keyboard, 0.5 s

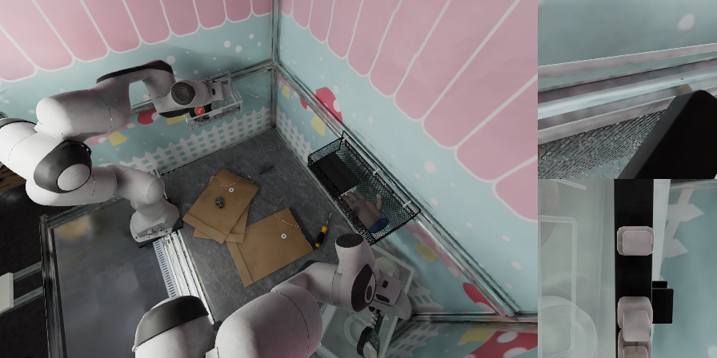R 324 807 20, 41 74 -54, 67 -65 -37, 15. L -248 677 814, 6 64 77, 99 -13 3, 41. Camera 1087, 0 86 51, 100 0 0

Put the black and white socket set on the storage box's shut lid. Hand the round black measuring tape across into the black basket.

R> a1 z45 L> a1 f3 w4 i1 e5 j7 x12
